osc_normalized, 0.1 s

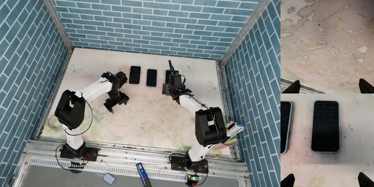R 434 -197 78, 64 -1 -77, 3 -100 3, 93. L 266 120 73, -17 -16 -97, 70 -71 -1, 89. Camera -128 -24 988, 48 3 -88, 10 -100 2

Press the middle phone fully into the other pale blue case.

[-0.001, -0.001, 0.004, 0.000, 0.000, 0.000, -1.00, 0.000, 0.000, 0.000, 0.000, 0.000, 0.000, -0.92]
